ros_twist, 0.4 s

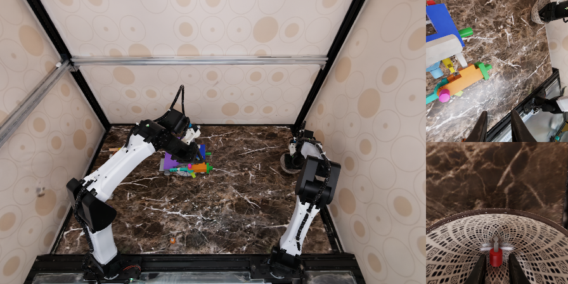R 435 -461 29, 21 -3 -98, -9 -100 1, 27. L 320 -6 256, 9 -57 -82, -34 -79 51, 27. Camera -109 -58 888, 64 -1 -77, 0 -100 1

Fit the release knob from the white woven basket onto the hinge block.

right_twist: {linear: {x: 0.000, y: 0.002, z: -0.001}, angular: {x: 0.00, y: 0.00, z: 0.00}}
right_gripper: {position: 0.027}
left_twist: {linear: {x: 0.000, y: 0.000, z: 0.000}, angular: {x: 0.00, y: 0.00, z: 0.00}}
left_gripper: {position: 0.027}
